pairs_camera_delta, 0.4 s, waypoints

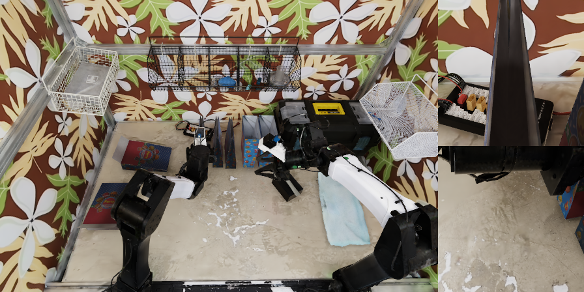R 132 64 789, -83 20 52, 22 -73 64, 52. L -70 -17 962, -2 -63 78, 100 0 2, 26. Camera 878, 0 -62 -78

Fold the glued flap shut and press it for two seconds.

R: position x=+2 y=+15 z=-7 rotation rx=-10.8 ry=-6.1 rz=-3.1 grip=-1 | L: position x=+5 y=+2 z=+12 rotation rx=+1.7 ry=+0.2 rz=-0.3 grip=-4
